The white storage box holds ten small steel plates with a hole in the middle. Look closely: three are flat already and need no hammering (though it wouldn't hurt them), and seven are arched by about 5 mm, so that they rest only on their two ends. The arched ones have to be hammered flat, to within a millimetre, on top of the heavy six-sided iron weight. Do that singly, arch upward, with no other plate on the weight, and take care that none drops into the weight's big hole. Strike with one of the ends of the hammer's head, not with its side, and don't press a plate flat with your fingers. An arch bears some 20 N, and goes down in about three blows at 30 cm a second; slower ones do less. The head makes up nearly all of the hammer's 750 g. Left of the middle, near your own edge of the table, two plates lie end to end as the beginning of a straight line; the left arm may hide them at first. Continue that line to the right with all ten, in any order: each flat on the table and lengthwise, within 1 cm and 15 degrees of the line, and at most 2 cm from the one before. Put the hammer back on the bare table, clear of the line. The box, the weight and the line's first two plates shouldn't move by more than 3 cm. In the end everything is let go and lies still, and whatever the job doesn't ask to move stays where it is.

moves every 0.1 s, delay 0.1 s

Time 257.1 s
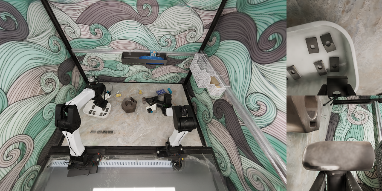C551 R515687385414520546486402515020 L427701372503600508590501456022

L546493512504503497490
L547491514505504497490
L547491513505504497490
L547491512504504497490
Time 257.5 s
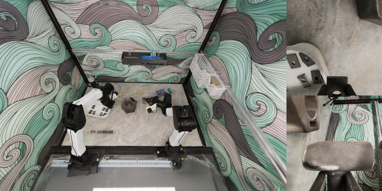C551 R515687385414520546486402515020 L441702374504599510586501449022

L546492512504504497490
L545492511504503497490
L545493509503503497490
L545492508503504497490
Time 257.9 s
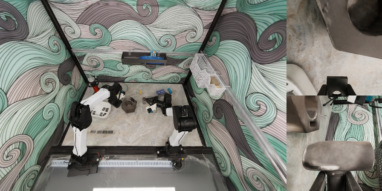C551 R515687385414520546486402515020 L455702377507599512582501443022

L546492508503504498490
L545493507503504498490
L545493507503504498490
L542493506502504498490
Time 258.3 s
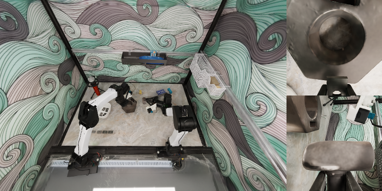C551 R515687385414520546486402515020 L470703379509599514577502437022

L530493504
L525493503501501499490
L521493501501501499490
L522492503
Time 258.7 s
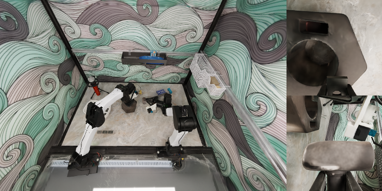C551 R515687385414520546486402515020 L479703380510598514574501433022

L521493501501501499490
L515493500
L508497499
L503500498
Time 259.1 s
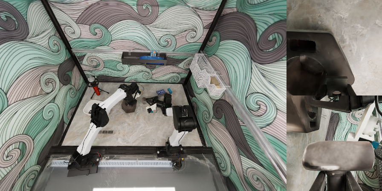C551 R515687385414520546486402515020 L484703381511598514573502431022

L502499500
L502501500
L504500502502498498490
L504498502503498498490
